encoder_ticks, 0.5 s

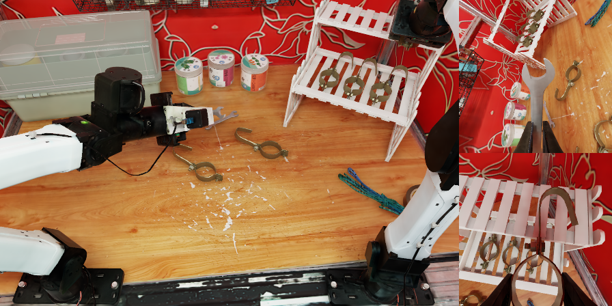R joints -8 93 106 -61 6 7, 410 -383 314, 64 -20 -74, -31 -95 -1, 50. L joints -33 65 37 7 18 63, 281 55 212, 56 -75 -33, -62 -12 -78, 10. Camera -254 -4 708, 65 -1 -76, 0 -100 1
1962,3103,3248,1352,2116,2133,50,1670,2786,2468,2130,2256,2766,10

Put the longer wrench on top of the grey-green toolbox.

1934,3238,3363,1438,2165,2145,7,1668,2786,2468,2134,2255,2766,0
